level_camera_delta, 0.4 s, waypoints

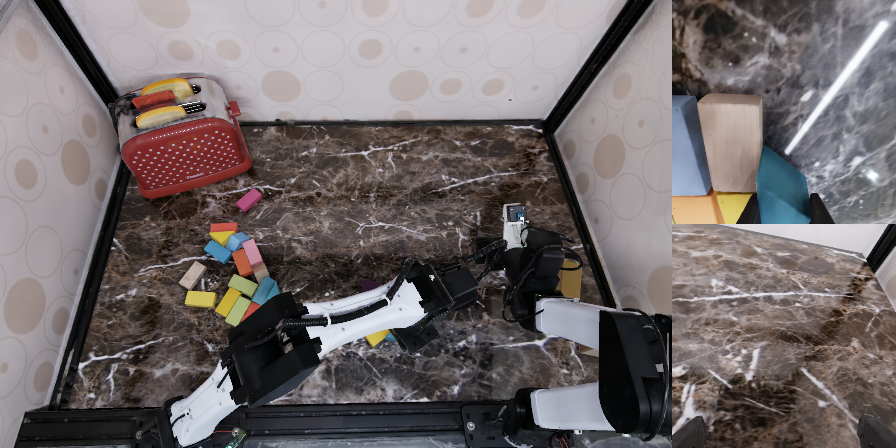R 377 773 398, 10 49 87, 98 -19 0, 93. L 142 802 186, 2 100 -2, 54 -2 -84, 28. Camera 836, 1 88 48, 100 -1 0

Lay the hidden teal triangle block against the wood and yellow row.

R500500500500500500501 L497500505502502501489
